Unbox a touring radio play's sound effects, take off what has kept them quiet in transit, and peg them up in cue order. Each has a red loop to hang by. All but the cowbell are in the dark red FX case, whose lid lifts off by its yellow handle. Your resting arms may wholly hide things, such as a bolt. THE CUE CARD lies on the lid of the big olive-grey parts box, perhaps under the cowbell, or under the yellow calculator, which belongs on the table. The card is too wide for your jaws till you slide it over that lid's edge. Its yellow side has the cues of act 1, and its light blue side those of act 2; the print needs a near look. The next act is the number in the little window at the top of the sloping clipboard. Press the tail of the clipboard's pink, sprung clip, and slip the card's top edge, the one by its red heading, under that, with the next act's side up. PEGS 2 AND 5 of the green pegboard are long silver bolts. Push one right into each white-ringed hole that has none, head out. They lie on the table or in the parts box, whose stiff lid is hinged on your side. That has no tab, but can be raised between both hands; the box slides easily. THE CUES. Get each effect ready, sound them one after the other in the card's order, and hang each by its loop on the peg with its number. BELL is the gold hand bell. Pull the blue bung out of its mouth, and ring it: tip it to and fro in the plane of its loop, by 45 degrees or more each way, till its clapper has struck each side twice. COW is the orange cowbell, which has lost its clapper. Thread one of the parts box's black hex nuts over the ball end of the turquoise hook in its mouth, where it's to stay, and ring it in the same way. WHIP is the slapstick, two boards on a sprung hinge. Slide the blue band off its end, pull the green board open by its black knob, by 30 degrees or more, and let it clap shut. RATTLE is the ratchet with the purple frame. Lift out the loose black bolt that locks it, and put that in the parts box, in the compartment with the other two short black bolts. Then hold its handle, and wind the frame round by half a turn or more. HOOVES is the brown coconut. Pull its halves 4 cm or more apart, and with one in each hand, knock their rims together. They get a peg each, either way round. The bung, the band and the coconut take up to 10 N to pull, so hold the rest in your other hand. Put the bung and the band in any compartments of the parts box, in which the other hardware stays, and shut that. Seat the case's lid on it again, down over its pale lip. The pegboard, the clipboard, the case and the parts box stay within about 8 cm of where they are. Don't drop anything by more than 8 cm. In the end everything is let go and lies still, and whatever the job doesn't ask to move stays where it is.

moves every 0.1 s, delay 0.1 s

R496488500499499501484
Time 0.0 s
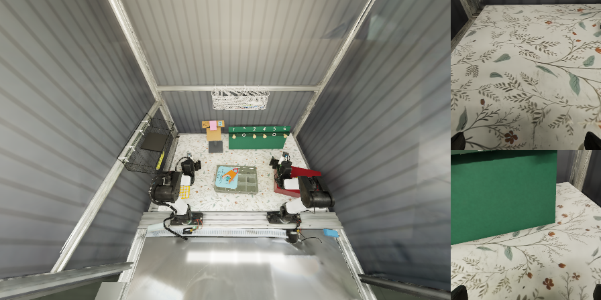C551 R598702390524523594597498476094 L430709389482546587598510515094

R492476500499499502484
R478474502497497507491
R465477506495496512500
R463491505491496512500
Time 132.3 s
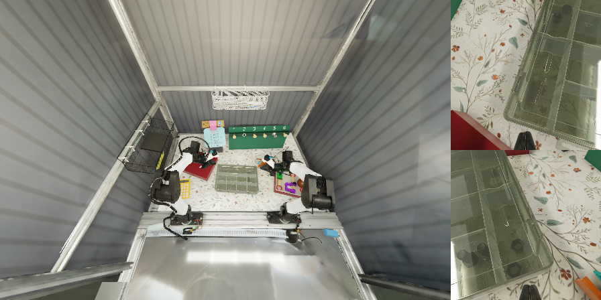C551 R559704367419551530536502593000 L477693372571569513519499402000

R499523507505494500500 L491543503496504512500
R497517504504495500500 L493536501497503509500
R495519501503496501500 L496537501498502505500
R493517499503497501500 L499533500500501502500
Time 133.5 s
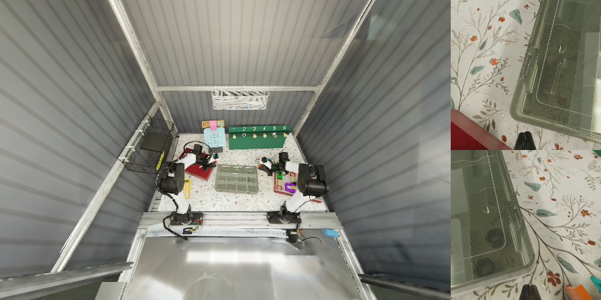C551 R557715372419550529531495595000 L477707375569571512516501401000

R488505491 L508514495497500496500
R489505490 L509515493496500498500
R489505490 L508514492496501498500
R487503489 L510513492496501499500
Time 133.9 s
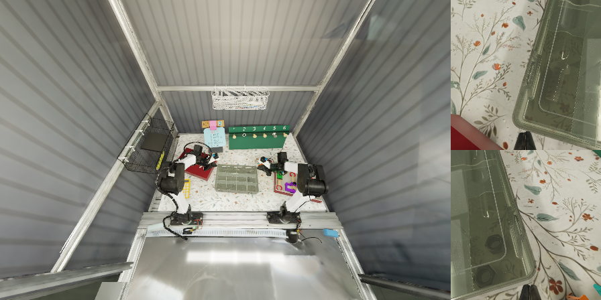C551 R556715373419551530533496594000 L478708376571569513518501402000

R485501489499497501500 L512512491497502499500
R485501488499497501500 L512512491497502499500
R485500488499496502500 L512511490497503498500
R485500487500495502500 L512512489497504498500
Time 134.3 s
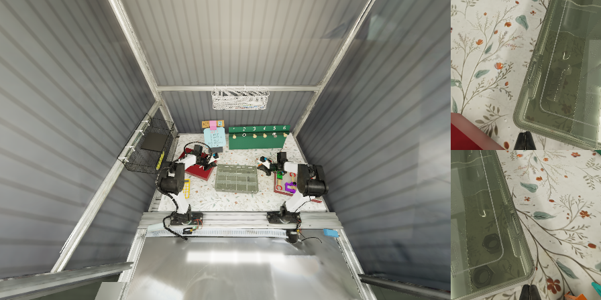C551 R556716374421552531534496594000 L478708376571569514519500402000

R485500487500495503500 L512511489497504498500
R485500487500495503500 L512512489497504498500
R485500487500495503500 L512512489497504498500
R485500487499495503500 L512511489497504498500
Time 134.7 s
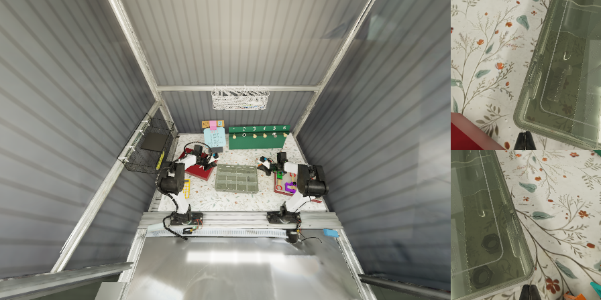C551 R556716374421552532535495594000 L478708377571569515520500402000

R485500487498494503500 L512511489497504499500
R485500487498494503500 L512511489497504499500
R485500487498494503500 L511511489497504499500
R485500487498494503500 L511511489497504499500
R485500487498494503500 L512511489497504499500
R485500487498494503500 L512511488497504499500
R489500486498494503500 L508511489497504499500
R492501486498494503500 L505512489497504499500
R494501485498495503500 L502512489497504499500
R495502485498495503500 L501513488497504499500
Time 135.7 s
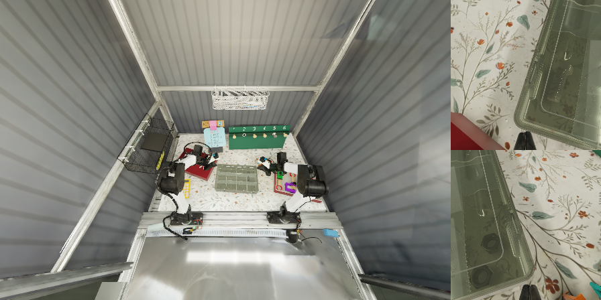C551 R556716374421552532534494594000 L478708377571569515520501402000

R498502485497495504500 L498512489496504500500
R501502485496496504500 L495512489495504502500
R502501485496496504500 L493512489494503504500
R501501488497497503500 L493512490494502503500
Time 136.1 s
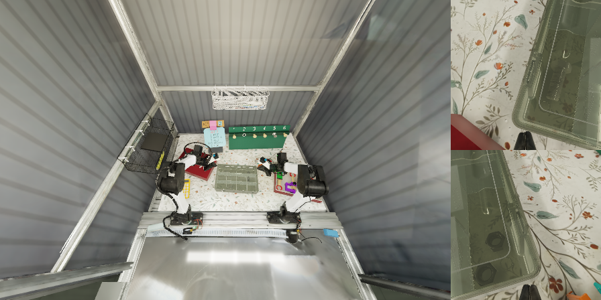C551 R556716372420552530531495595000 L478709376571570513517501401000

R501501491497498503500 L494510493495501503500
R501501493498499502500 L494508496497500502500
R501501494498499502500 L495508497497500502500
R501501495 L495508498497500502500
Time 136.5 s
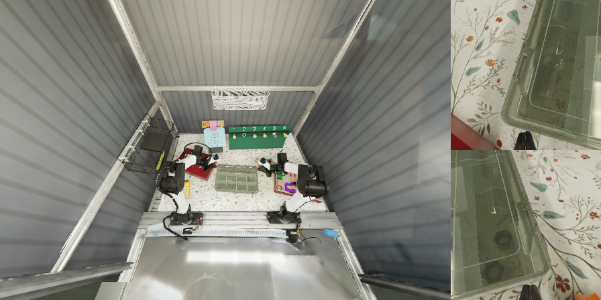C551 R556716371419551528530495595000 L478709374570570511516500401000

R501501495 L494508498497500502500
R501502496 L495507498498500502500
R501502497 L497505499
R501502498 L497502500
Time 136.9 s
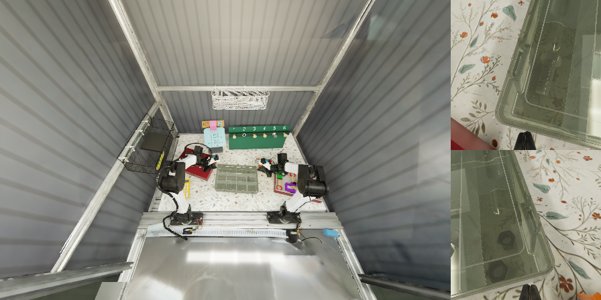C551 R556715370418550527530496595000 L478710373570571509515498401000

R501503499 L497502501
R501503499 L497502501
R501502499 L498502501
L498501501
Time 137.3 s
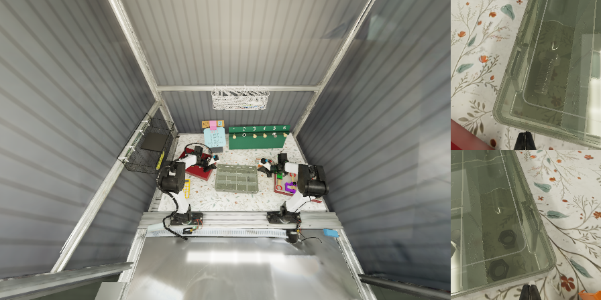C551 R556716370418550527529497596000 L478711373570571508514498401000

L498501501
L498501501
hold
hold
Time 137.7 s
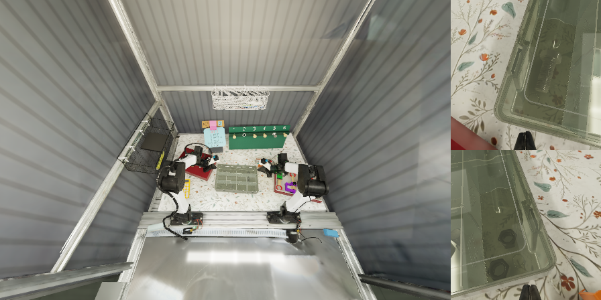C551 R556716370418550527530497596000 L477711373569571509515498401000

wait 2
R498501500 L503500500500500497500
R495501500 L505500500501500494500
R493500500 L508499499501500494500
R492498500 L510498497500500495500
R489496500 L513496494499501495500
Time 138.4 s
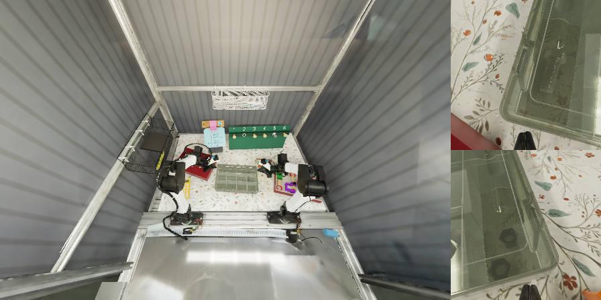C551 R556716369418550527530498595000 L477711374570571511516500401000

R488494500 L515494493499501496500
R487492500 L516493491499501496500
R485490500 L518492490499502496500
R485490500 L518491490500503496500
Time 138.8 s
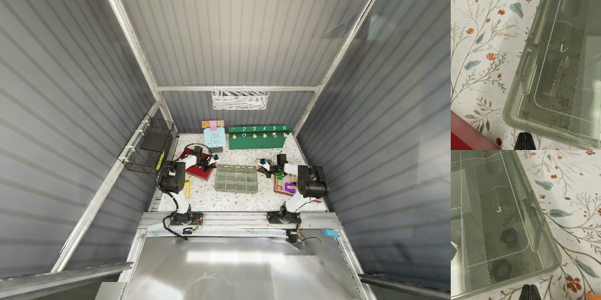C551 R555716369419552528532499595000 L477711375569571512519498402000

R485491500503498501500 L518490490501504495500
R486489500503497502500 L518488490501504494500
R486488500503497503500 L519486490502505492500
R486486500503497503500 L519484490502505491500
